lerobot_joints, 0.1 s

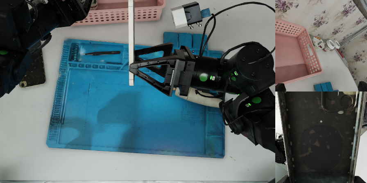R joints 30 74 37 45 -51 59, 235 -8 314, 13 99 10, 63 -1 -78, 70. L joints -16 90 53 22 22 -39, 434 116 235, 76 -60 -24, -31 -67 67, 86. Camera -5 -6 859, 32 0 -95, 0 -100 0
{"right_j1.pos": 29.6, "right_j2.pos": 74.1, "right_j3.pos": 37.3, "right_j4.pos": 45.4, "right_j5.pos": -51.4, "right_j6.pos": 59.0, "right_grip.pos": 81, "left_j1.pos": -15.7, "left_j2.pos": 89.8, "left_j3.pos": 52.7, "left_j4.pos": 21.8, "left_j5.pos": 22.3, "left_j6.pos": -38.5, "left_grip.pos": 99}

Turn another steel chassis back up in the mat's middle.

{"right_j1.pos": 29.6, "right_j2.pos": 74.1, "right_j3.pos": 37.3, "right_j4.pos": 45.4, "right_j5.pos": -51.4, "right_j6.pos": 59.0, "right_grip.pos": 34, "left_j1.pos": -16.3, "left_j2.pos": 82.7, "left_j3.pos": 43.8, "left_j4.pos": 41.4, "left_j5.pos": 28.4, "left_j6.pos": -50.1, "left_grip.pos": 100}
